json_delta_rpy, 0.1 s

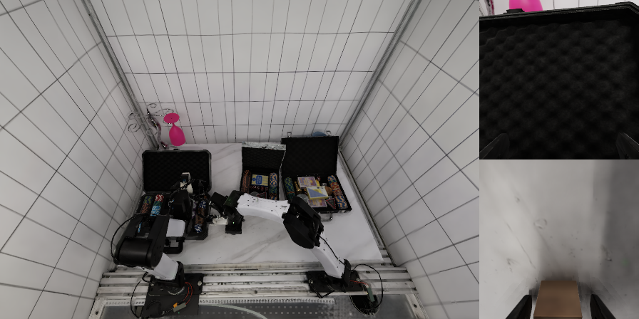R 213 84 18, 0 3 -100, 100 -5 0, 51. L 392 293 116, 97 10 -22, 8 -99 -8, 93. Camera -117 56 888, 64 0 -77, -2 -100 -1

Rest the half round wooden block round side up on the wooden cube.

{"right": {"position": {"x": -0.2, "y": -0.5, "z": 7.7}, "grip": 0.56}}
